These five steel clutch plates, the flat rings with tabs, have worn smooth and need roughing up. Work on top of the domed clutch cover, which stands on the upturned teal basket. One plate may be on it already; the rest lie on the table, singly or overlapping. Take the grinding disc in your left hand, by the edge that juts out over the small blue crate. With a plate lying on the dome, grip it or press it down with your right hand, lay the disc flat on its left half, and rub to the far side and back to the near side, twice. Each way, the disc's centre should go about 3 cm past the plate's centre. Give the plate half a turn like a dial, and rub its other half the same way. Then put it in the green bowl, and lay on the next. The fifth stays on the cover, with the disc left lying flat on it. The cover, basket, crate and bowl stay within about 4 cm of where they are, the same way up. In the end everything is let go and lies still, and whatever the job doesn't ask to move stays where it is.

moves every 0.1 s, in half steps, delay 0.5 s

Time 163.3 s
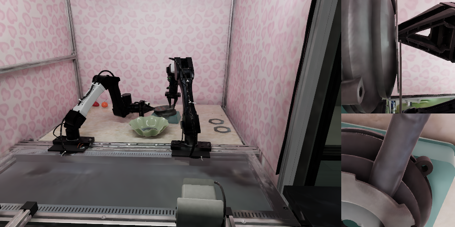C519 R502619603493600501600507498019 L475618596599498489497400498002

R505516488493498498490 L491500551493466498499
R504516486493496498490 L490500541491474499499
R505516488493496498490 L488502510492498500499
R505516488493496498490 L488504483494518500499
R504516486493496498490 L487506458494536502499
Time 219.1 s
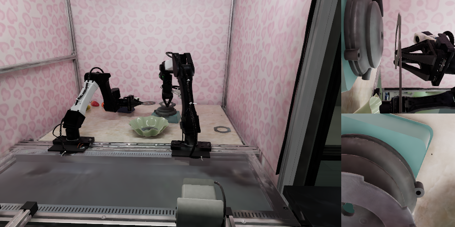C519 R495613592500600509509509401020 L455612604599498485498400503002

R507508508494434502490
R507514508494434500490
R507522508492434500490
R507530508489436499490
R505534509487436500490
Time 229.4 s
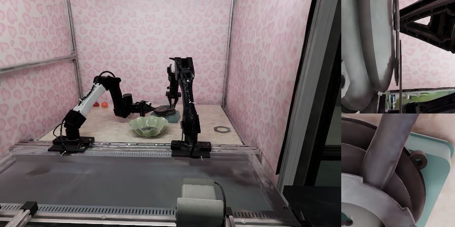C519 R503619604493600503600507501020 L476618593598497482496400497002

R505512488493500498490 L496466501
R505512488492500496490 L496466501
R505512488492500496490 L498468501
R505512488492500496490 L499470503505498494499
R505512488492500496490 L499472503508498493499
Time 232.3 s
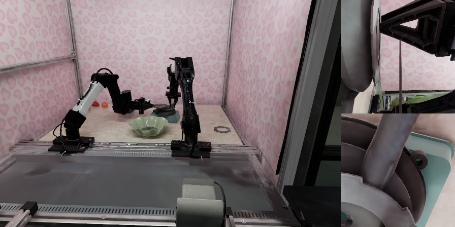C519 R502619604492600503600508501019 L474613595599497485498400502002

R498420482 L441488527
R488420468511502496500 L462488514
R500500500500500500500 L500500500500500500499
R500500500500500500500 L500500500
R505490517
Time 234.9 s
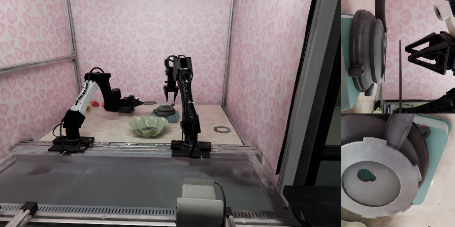C519 R500608601495600497600505497041 L456613609600498494498400502002

R513472507511506496500
R510472505510504497500
R508472504510502499500
R505476503506502500500
R503486501
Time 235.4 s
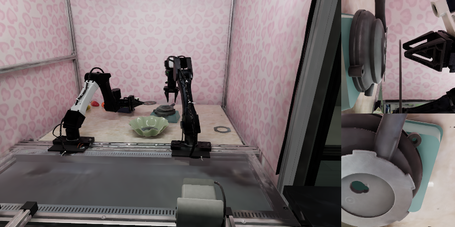C519 R501609602498600499600502493041 L456613609600498494498400502002

hold
hold
hold
R500506500501498502500
R498512501
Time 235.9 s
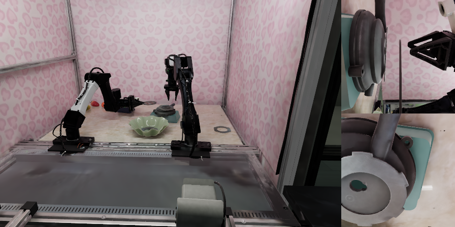C519 R502606603500600504600501491041 L456613609600498494498400502002

R498518501500498506500
R497522499500498506500
R497522499500496508500
R493520498503496510500
R492518500503494510500
R490518501504494511500
R490520503504494511500
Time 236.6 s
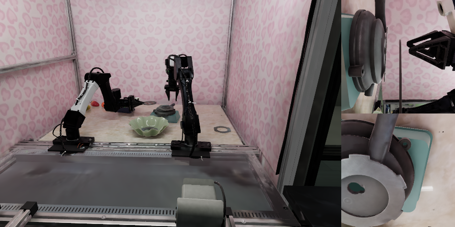C519 R503607603500600504599501490041 L456613609600498494498400502002

R490520501503494510500
R490520501503492510500
R490518501503492510500
R490518501503494510500
R492518500502494508500
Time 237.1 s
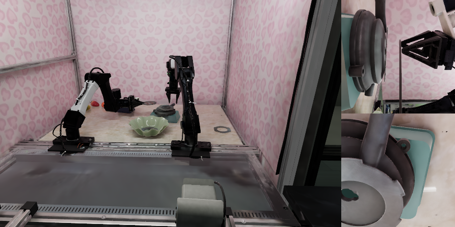C519 R503611603497600504599504489041 L456613609600498494498400502002

R492520500502494506500
R492520500502494506500
R491520499502494506500
R491522499501494504500
R493522498501494504500
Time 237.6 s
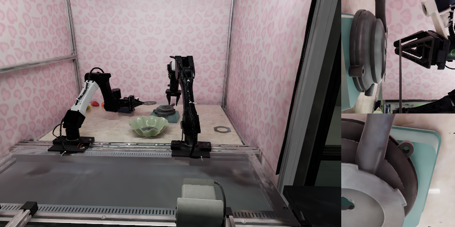C519 R503615603494600505599507490041 L456613609600498494498400502002

R492520500501494504500
R493522498501494504500
R493522498501494504500
R493528498501494504500
R493534498499494504500
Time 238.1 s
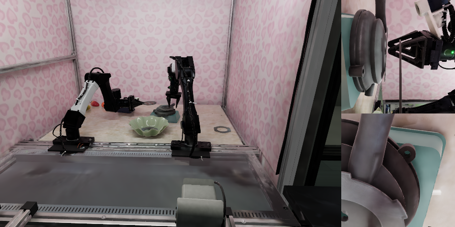C519 R503618603493600505599507490041 L456613609600498494498400502002

R500500500500500500500
hold
hold
hold
R498506501
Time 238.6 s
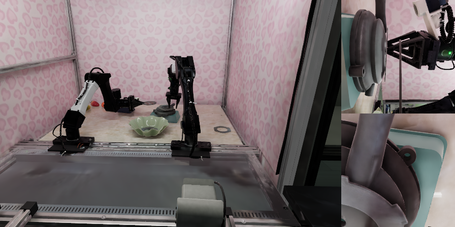C519 R503619603492599507599508490041 L456613609600498494498400502002

R498512501
R497516499500500500491
R498518501500500500491
R497520499500500500488
R499520498498500501492
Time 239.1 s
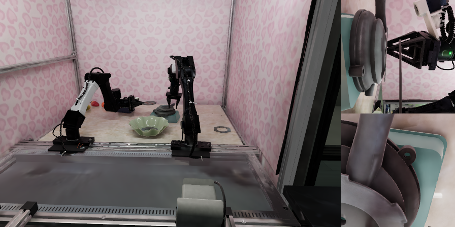C519 R503619603492599507599508490041 L456613609600498494498400502002

R499520496498500501480
R500520494498500501483
R500520494497498499491
R500520492
R498518492
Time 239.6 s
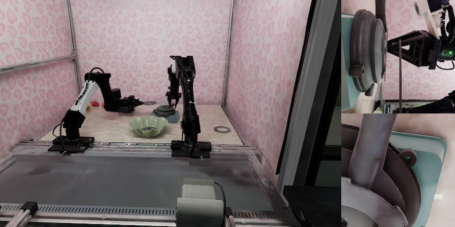C519 R503619603492599508599509490028 L456613609600498494498400502002

R500518494
R500498494487500498500
R502476493480500496500
R500478494480500496500
R501488491484500497500
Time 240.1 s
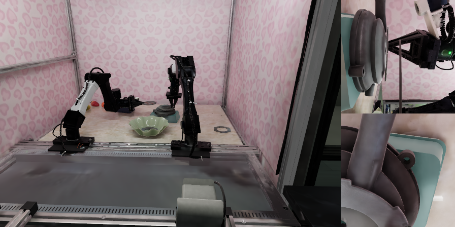C519 R503619604492599509599509490010 L456613609600498494498400502002

R504504480486500496500
R503510482489500497500
R501510491491500499500
R501510496493500498500
R501508497
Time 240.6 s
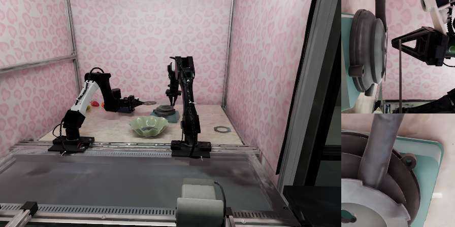C519 R503615605492600506599508490010 L456613609600498494498400502002

R500504500
hold
R499494504
R499496504
hold
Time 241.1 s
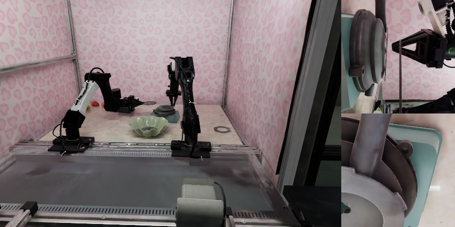C519 R503616603494600501599506490010 L456613609600498494498400502002

hold
hold
R502480499498500494531
R502458499494500487531
R502462499496500489517
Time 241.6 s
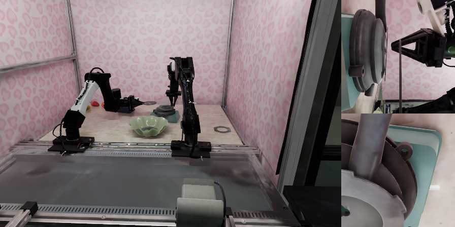C519 R503616603494600501599506490010 L456613609600498494498400502002

R499480490495498491500
R499502477490498495500
R498504482492498496500
R496504489
R496504493
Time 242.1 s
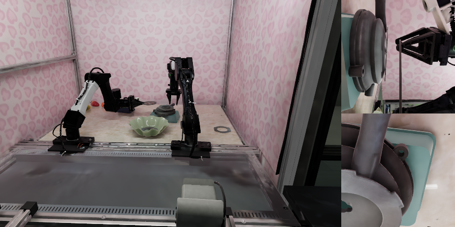C519 R504612605496600502599504489040 L456613609600498494498400502002

R496504495
R497504497
R499504496
R501504496
R501504497
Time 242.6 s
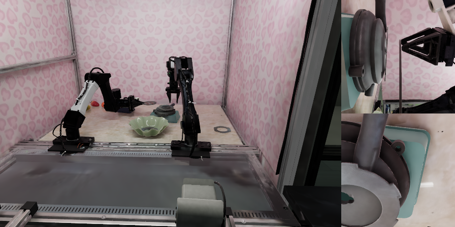C519 R504610604499600500599501489040 L456613609600498494498400502002

hold
hold
hold
R498504501504500505500
R496508499507498508500
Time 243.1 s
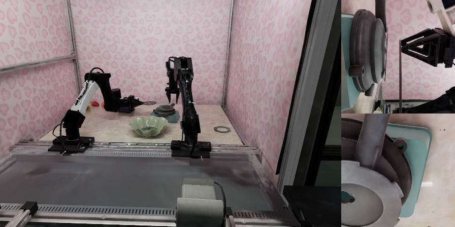C519 R504611603500600499599500490040 L456613609600498494498400502002

R491510499511498513500
R489496505520498517500
R486478515527496521500
R488466523529496518500
R489470526523496514500
R493480523518496511500
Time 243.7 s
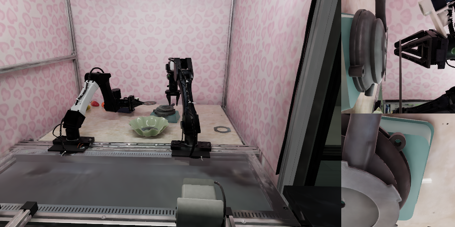C519 R504616601500600495599499490040 L456613609600498494498400502002

R495488518513498508500
R497492511511498507500
R500500500500500500500
hold
hold
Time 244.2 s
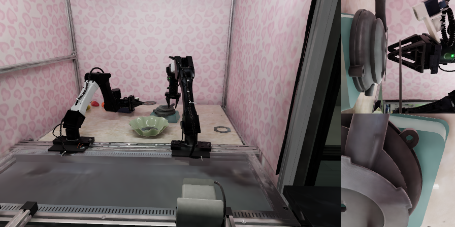C519 R502618600494600501599506491040 L456613609600498494498400502002

hold
R503504501
R503508501
R503510501501500502492
R500512500500500500492
